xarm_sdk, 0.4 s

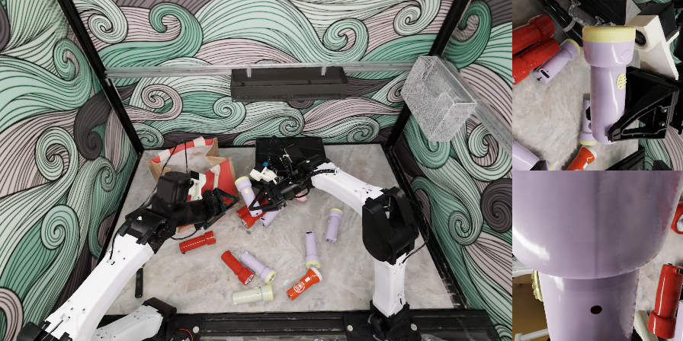R 276 44 207, -38 87 -32, 35 -19 -92, 37. L 252 117 255, 49 -67 -55, 6 -61 79, 64. Camera -161 25 879, 66 2 -75, -1 -100 -3
right.set_servo_cartesian([276.5, 44.4, 206.8, -109.5, -13.4, 28.2])
right.set_gripper_position(341)
left.set_servo_cartesian([252.2, 117.0, 255.4, 124.7, -15.2, 26.0])
left.set_gripper_position(588)

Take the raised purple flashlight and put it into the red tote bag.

right.set_servo_cartesian([281.0, 51.7, 227.2, -102.4, -19.3, 27.6])
right.set_gripper_position(161)
left.set_servo_cartesian([261.1, 115.6, 280.9, 119.6, -20.2, 28.7])
left.set_gripper_position(601)
